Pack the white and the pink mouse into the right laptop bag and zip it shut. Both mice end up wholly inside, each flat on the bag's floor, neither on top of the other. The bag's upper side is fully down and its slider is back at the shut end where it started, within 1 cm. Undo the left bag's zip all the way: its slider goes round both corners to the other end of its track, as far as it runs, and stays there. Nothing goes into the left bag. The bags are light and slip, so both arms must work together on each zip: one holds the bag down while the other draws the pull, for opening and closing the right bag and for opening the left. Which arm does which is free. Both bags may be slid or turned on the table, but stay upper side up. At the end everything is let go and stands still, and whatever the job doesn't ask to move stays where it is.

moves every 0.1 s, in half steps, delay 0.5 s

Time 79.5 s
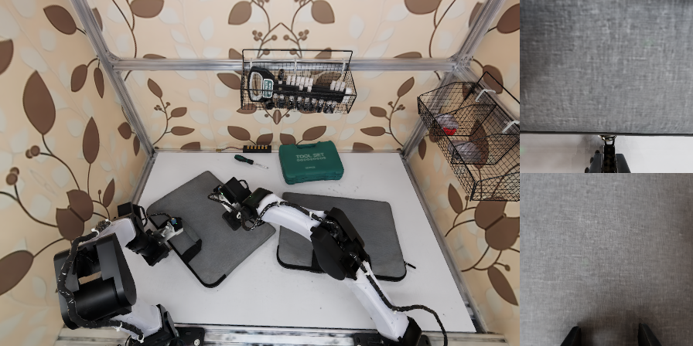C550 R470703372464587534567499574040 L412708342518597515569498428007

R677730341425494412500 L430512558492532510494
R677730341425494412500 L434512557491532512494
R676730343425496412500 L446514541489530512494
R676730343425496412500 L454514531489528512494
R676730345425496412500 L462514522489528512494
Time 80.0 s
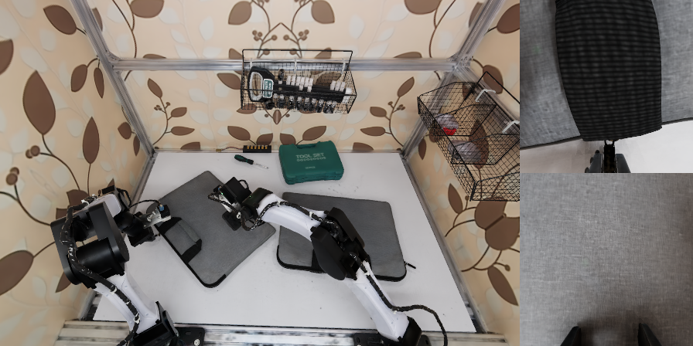C550 R470702372464587534567499574040 L397708357520597511555498416007

R676730345425494414500 L465514521491526512494
R674728346427494414500 L466514523491526512494
R672728346427494414500 L468514526491526514494
R672730346427494414500 L471516530491526514494
R672730346427494414500 L473516531490528516494
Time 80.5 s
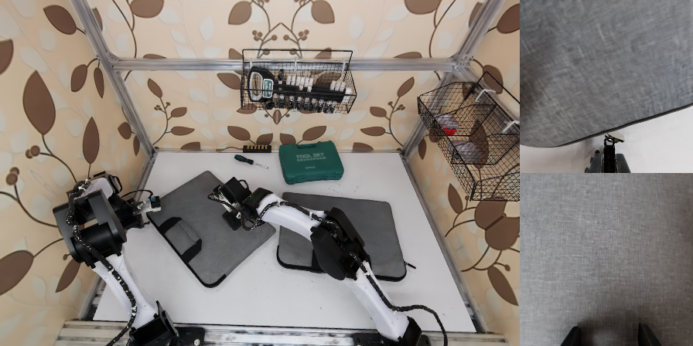C550 R470702372464587534567499574040 L386708368516599507541500409008

R669730347427494414500 L478516534490528516494
R669728347427494414500 L482516535492528517494
R669728349428494416500 L488516536492528519494
R667728349428494416500 L494518536492528517494
R667728349428494416500 L501518539494526519494
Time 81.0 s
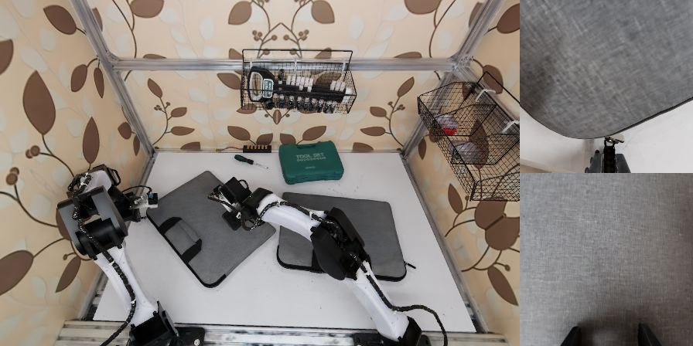C550 R470702372464587534567499574040 L382708375514599504527500404008

R667732349428494416500 L506518538494526517494
R667730351428494416500 L514518538494526517494
R667730351428494416500 L520518539495526515494
R667730351428494416500 L527518537495526515494
R667730349428494416500 L531518536497524514494
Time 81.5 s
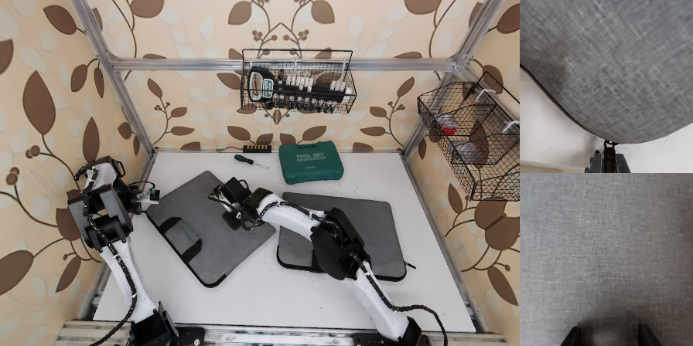C550 R470702372464587534567499574040 L381708382508600501512500401008

R667730351428494416500 L535518536497522514494
R667730351428494416500 L539518537497520512494
R667730351428494416500 L542518540498520510494
R667728351428494416500 L540518540498518508494
R667728351428494416500 L530518531497514505494
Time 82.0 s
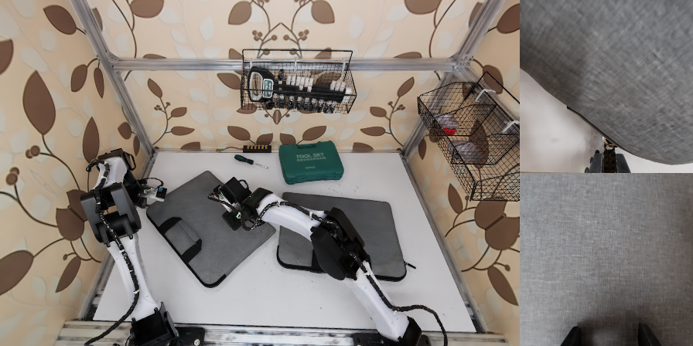C550 R470702372464587534567499574040 L384708389500600500499500400008

R665728348428494416500 L529518527497510503494
R665728348428494416500 L528520521498508502494
R665728348428494416500 L526520514498506502494
R667728351428494416500 L522520513500506502494
R667728351428494416500 L522520513500506502494
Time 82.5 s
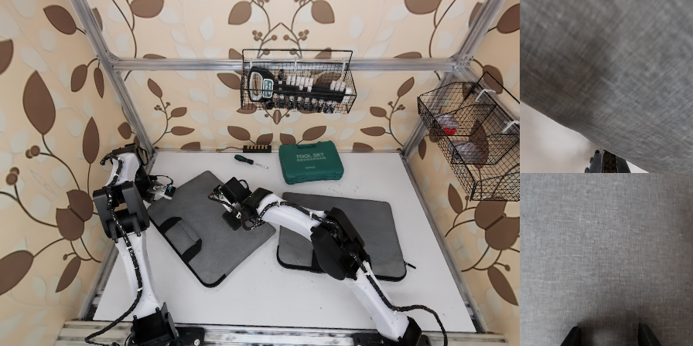C550 R470702372464587534568499574040 L388708394494600499489499401007

R665728350428494416500 L522520513498506500494
R665728348428494416500 L524520512498506500494
R665728348428494416500 L522520511498506500494
R665728350428494416500 L520518511
R667728351428494416500 L520518511
R667728351428494416500 L520518511
R652708362433494424521 L513510507500504500539
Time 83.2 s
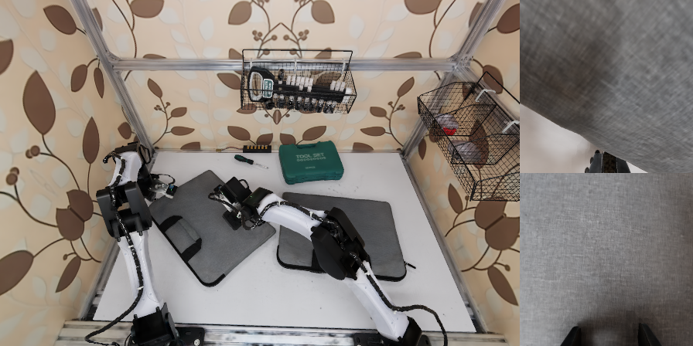C550 R471702373464587534568499573040 L389708395493600499488498401007

R639690373440494429521 L504504501500502500539
R605650396451494446511 L502476498502500500526
R568614415464494461500 L502448482498498498500
R535572442477494476500 L508420475500498498500
R505528470490496490500 L510390472
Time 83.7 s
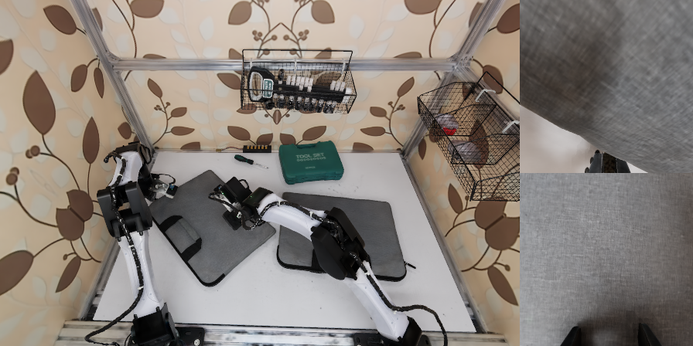C550 R471702374465587535569498573049 L389708396492600500488499401019

R505494470492496492500 L513380470
R504454472493496494500 L513378470506498499500
R522430458493496494500 L513400470
R535404444494494499500 L512422474
R533390446499494504500 L511448480
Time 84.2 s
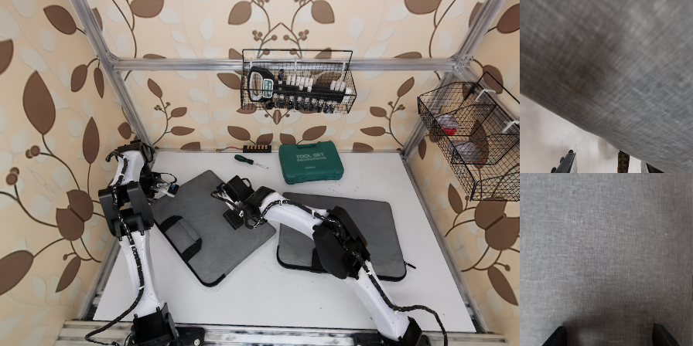C550 R473702374465587536569498572060 L390705396491600500487499401045

R521382453504494511500 L510464484
R503404470505494513500 L507466487
R498436473504494511500 L507466489
R490464479500494508500 L506466491
R487472483501494506500 L506466491
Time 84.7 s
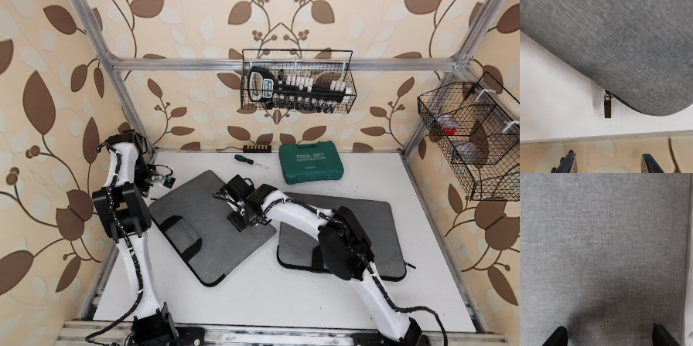C550 R481696368473591531570497572060 L391693394490599502487501401045

R482468488502494509500 L506468493
R478466489504494511500 L505472497
R477466491504494511500 L504484499
R477466491504494511500 L502496500
R479466493504494511500 L501502504
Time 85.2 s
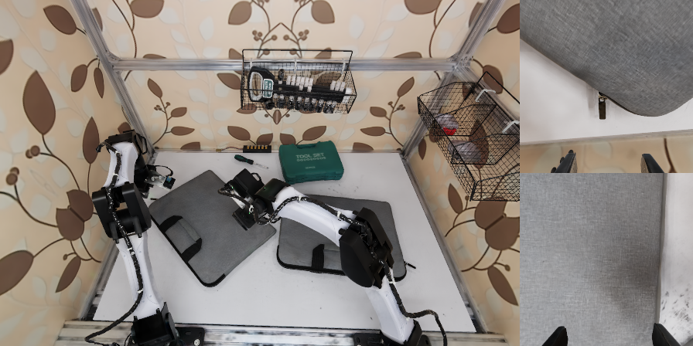C550 R484688365472591532570497572060 L391692393491600501487500401045

R482470496504496511500 L501502504
R487478501502498509500
R489490502
R494500501
R496502501
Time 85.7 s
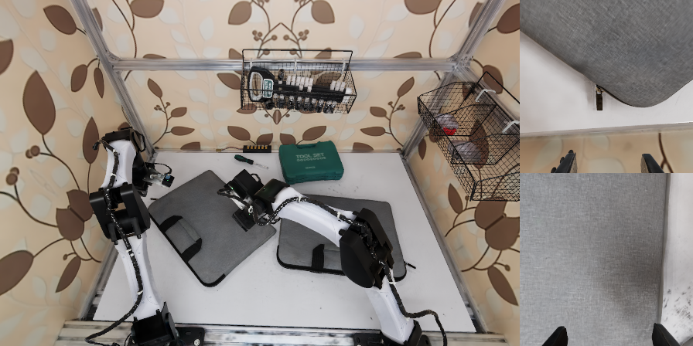C550 R483687364471590532569497572060 L392688392491600502487501401045

R498502502
hold
hold
hold
hold
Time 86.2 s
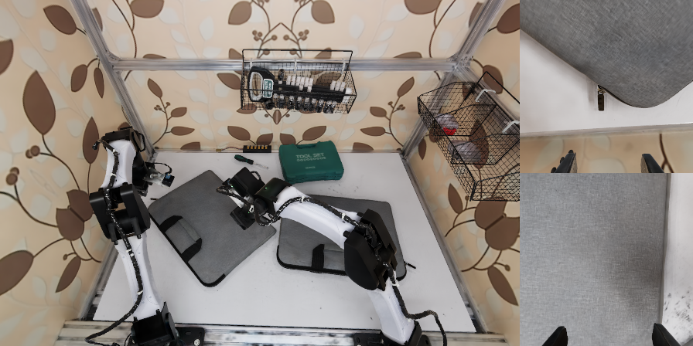C550 R482683363467589532568498573060 L392688392491600503488502401045

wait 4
R500504502
R500506500
R500506500
R502508500
R502508500
R502508500
R502508500
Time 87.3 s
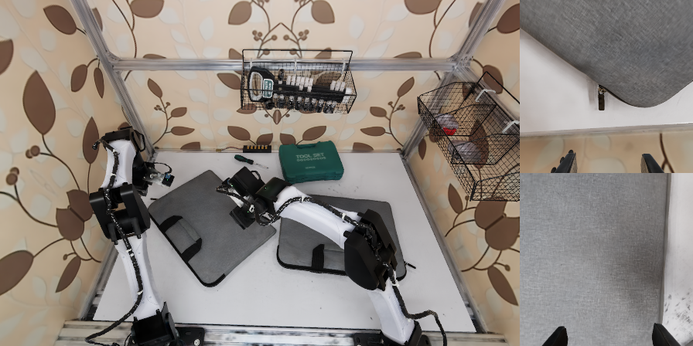C550 R481683364467588533568499573060 L392688392491600503488502401045

R502508500
R502508500
R502506500
hold
hold
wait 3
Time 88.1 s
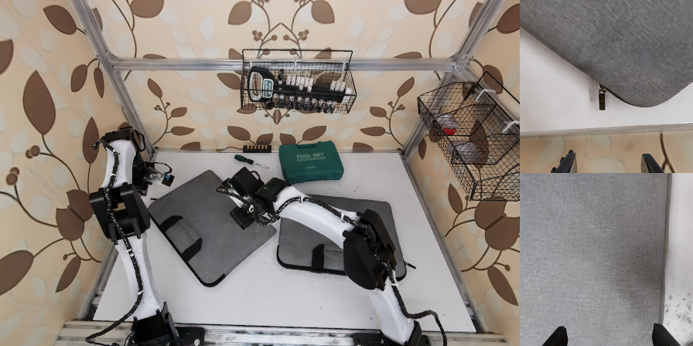C550 R481683364467589532568499573060 L392688392491600503488502401045

done
